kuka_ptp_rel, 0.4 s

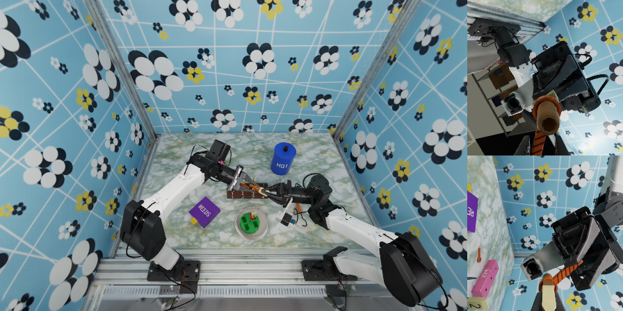R joints 24 68 27 40 -59 -91, 222 -47 245, 12 99 -1, 1 1 100, 8. L joints -31 90 78 -43 68 -96, 222 -8 275, -30 -90 -32, 78 -42 47, 21. Camera -116 65 884, 62 0 -78, 0 -100 -1

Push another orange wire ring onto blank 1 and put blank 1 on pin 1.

R: PTP_REL {A1 3.11, A2 7.27, A3 12.99, A4 -17.58, A5 9.29, A6 13.20}
R: GRIP(0.0)
L: PTP_REL {A1 6.97, A2 1.74, A3 3.80, A4 -19.16, A5 -1.77, A6 23.04}
L: GRIP(22.1)
